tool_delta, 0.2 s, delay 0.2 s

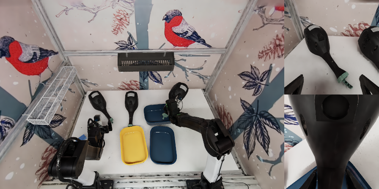R 214 776 592, 12 51 85, 85 39 -36, 44. L -277 777 462, -10 21 97, 99 1 10, 91. Camera 896, 0 74 67, 100 0 0

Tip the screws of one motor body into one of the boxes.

R529511491499494486456 L500500500
